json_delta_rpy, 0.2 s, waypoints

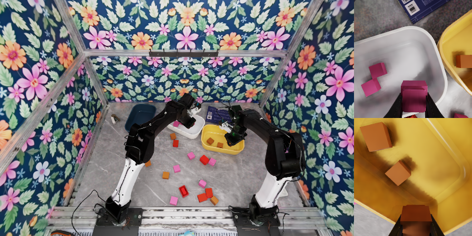R 345 -254 88, 8 0 -100, 53 -84 4, 31. L 461 -28 114, 32 -36 -88, -75 -66 0, 31. Camera -152 50 875, 65 0 -76, 0 -100 0

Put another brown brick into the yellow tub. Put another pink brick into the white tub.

{"right": {"position": {"x": 25.8, "y": -6.0, "z": -29.1}, "rotation": {"roll": 0.5, "pitch": -3.2, "yaw": 0.9}, "grip": 0.00}, "left": {"position": {"x": 32.3, "y": -3.5, "z": -26.8}, "rotation": {"roll": -2.0, "pitch": -1.6, "yaw": 10.2}, "grip": 0.00}}
